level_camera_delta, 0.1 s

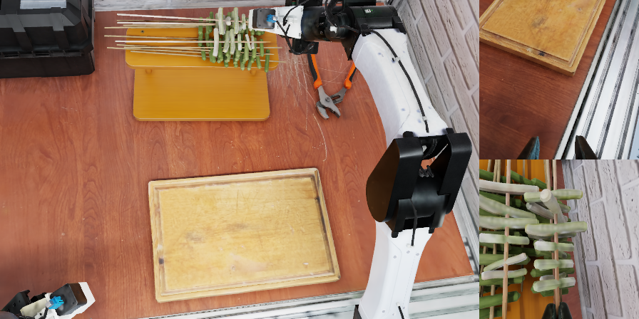R 130 665 578, -61 63 48, -1 -62 79, 1. L -170 742 63, 60 70 37, 53 0 -85, 27. Camera 872, 9 91 40, 99 -10 0

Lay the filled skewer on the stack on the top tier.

R498504499501497500499 L500500500500500500501
